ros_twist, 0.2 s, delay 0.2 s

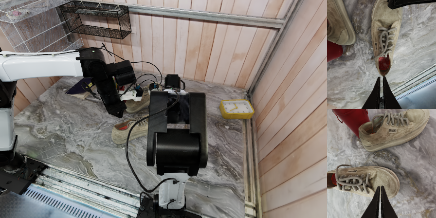R 346 -143 88, 31 51 -80, 71 -69 -16, 4. L 260 -24 138, 6 -6 -100, -69 -72 0, 7. Camera -103 -319 636, 65 20 -73, 29 -96 0

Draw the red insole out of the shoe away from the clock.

right_twist: {linear: {x: 0.000, y: 0.001, z: -0.003}, angular: {x: -0.02, y: 0.01, z: -0.01}}
right_gripper: {position: 0.003}
left_twist: {linear: {x: -0.002, y: 0.000, z: 0.001}, angular: {x: 0.01, y: 0.00, z: 0.00}}
left_gripper: {position: 0.007}
